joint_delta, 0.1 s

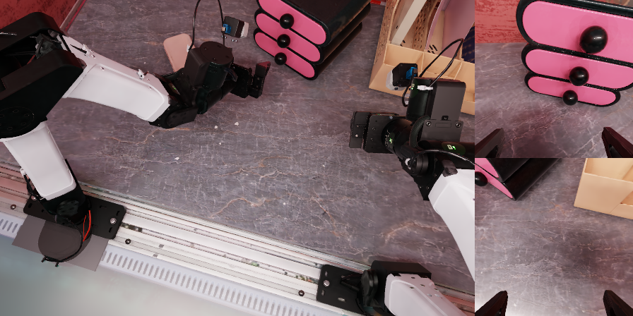R joints 13 62 40 -27 -1 0, 295 -237 124, 64 15 -76, 23 -97 0, 85. L joints -40 102 43 36 -22 -16, 391 48 104, 89 -28 -36, -25 -96 12, 89. Camera -89 -65 704, 39 11 -92, 27 -96 0

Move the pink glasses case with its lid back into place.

R500500500500500500499 L524459576228477385501
